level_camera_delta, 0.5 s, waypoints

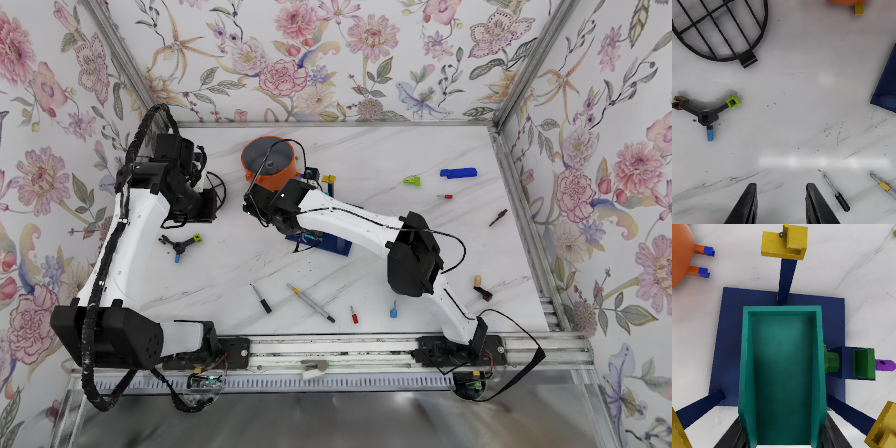R -52 763 460, 22 81 54, 96 -9 -25, 41. L -297 692 424, -1 95 31, 100 1 2, 30. Camera 903, 0 87 50, 100 0 0

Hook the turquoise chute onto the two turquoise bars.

R489525471517506506459 L500500500500500500499
